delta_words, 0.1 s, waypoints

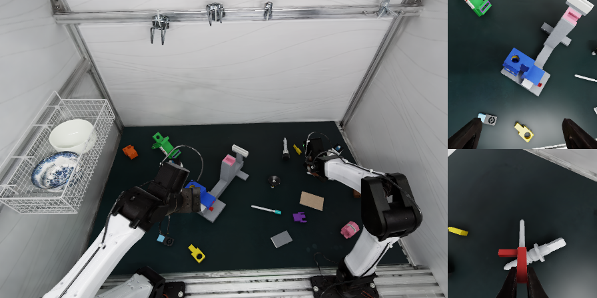R 396 798 563, 43 75 50, 64 13 -75, 10. L -129 645 347, 13 82 55, 99 -12 -5, 89. Camera 875, 0 77 64, 100 1 0

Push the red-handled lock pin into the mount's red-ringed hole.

R left 38 up 47 away 13 tipaway 10 ccw 4 tipleft 5 close 10 L down 9 near 7 tipnear 2
